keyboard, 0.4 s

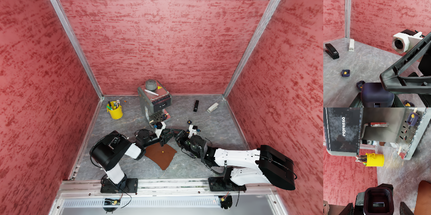R 80 690 385, -62 24 74, 30 95 -6, 47. L 66 706 394, 92 3 39, 39 -17 -90, 30. Camera 870, 1 77 64, 100 -1 0

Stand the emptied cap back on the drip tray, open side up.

R> f1 x25 L> r2 w1 x11
